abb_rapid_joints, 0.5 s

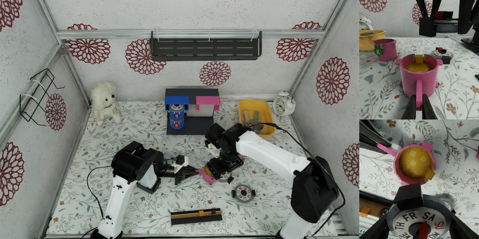R joints 36 101 81 -75 -1 8, 250 -111 122, -1 0 -100, 48 -88 0, 77. L joints -27 138 44 83 64 7, 293 -14 37, -3 -100 -7, -100 3 1, 7. Camera -124 62 897, 64 -1 -77, -2 -100 0
T_ROB_R: MoveAbsJ [36.0,100.7,81.2,-74.7,-1.4,8.5], vmax, fine, tool0;
T_ROB_R: g_MoveTo 77.3;
T_ROB_L: MoveAbsJ [-27.0,137.8,44.4,82.9,64.2,7.3], vmax, fine, tool0;
T_ROB_L: g_MoveTo 6.9;

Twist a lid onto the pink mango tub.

T_ROB_R: MoveAbsJ [36.4,108.0,85.5,-71.5,-0.8,8.1], vmax, fine, tool0;
T_ROB_R: g_MoveTo 37.3;
T_ROB_L: g_MoveTo 0.0;
